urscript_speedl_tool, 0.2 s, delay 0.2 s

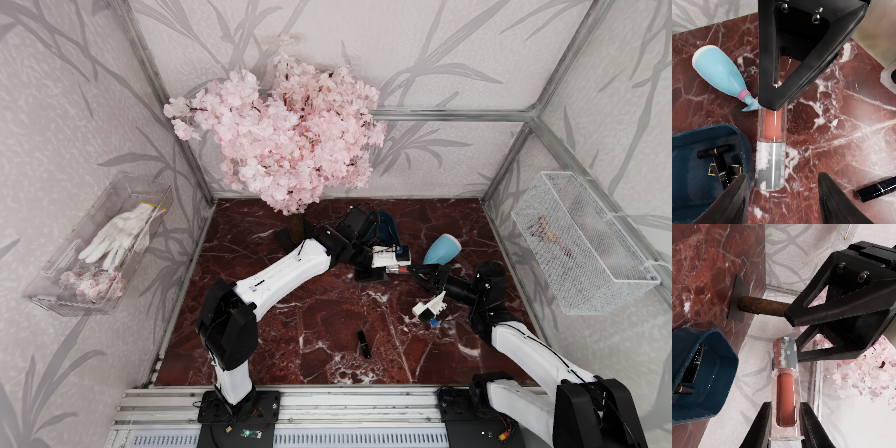R 209 677 390, -85 12 51, -21 -97 -11, 22. L 137 676 391, 68 73 8, -8 19 -98, 49. Camera 889, 1 78 63, 100 -1 0

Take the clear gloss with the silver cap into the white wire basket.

speedl(in_tool([-0.189, 0.109, -0.161, 0.41, -0.96, 0.43]), a=5) # right
rq_move(255) # right
speedl(in_tool([-0.046, 0.079, -0.008, 0.66, 0.00, -0.88]), a=5) # left
rq_move(120) # left
